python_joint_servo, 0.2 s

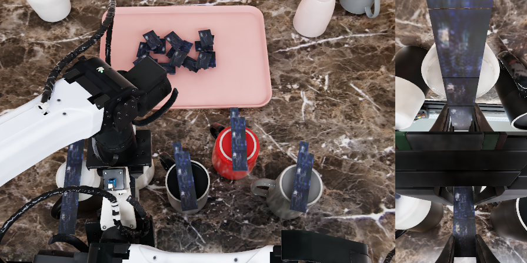R joints 86 119 90 -54 46 79, 145 101 99, 72 5 -69, 7 -100 1, 26. L joints -41 100 76 -73 7 -44, 203 106 101, -17 -1 -99, 8 -100 0, 25. Camera 5 -9 787, 38 -1 -93, 1 -100 2
right.servo_j([1.509, 2.074, 1.564, -0.940, 0.806, 1.385])
right.gripper.move(0.026)
left.servo_j([-0.712, 1.740, 1.323, -1.278, 0.118, -0.773])
left.gripper.move(0.025)

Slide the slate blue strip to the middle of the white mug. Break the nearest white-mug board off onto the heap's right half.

right.servo_j([1.556, 2.080, 1.526, -0.902, 0.986, 1.445])
right.gripper.move(0.000)
left.servo_j([-0.711, 1.735, 1.347, -1.306, 0.117, -0.773])
left.gripper.move(0.000)
